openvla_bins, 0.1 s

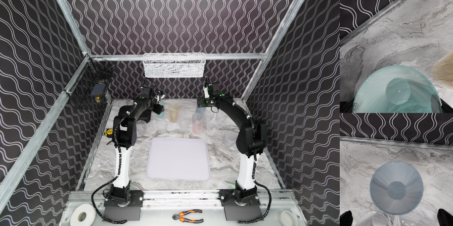R 238 -74 964, -9 -3 100, 99 -10 8, 93. L -80 -42 1042, 43 10 90, 75 51 -41, 81. Camera 881, -1 -63 -77

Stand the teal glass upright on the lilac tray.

128 128 128 128 128 128 254 128 128 128 128 128 128 198
